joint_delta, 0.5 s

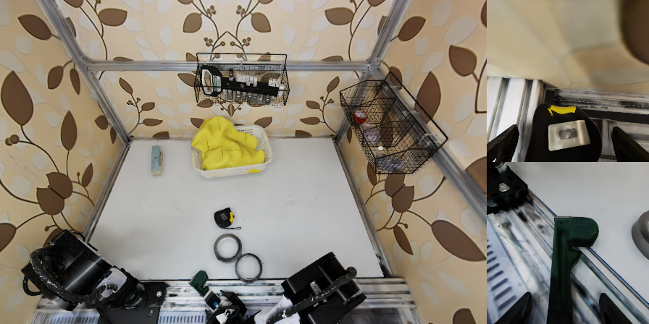R joints 117 104 36 7 51 53, -26 34 23, 56 62 -55, 76 -65 4, 64. L joints 58 75 14 5 -25 -26, 79 557 21, -6 67 -74, 100 5 -4, 91. Camera -125 -55 859, 63 0 -77, -1 -100 0

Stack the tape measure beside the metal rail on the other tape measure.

R500500500502492500499 L498503488513502499501
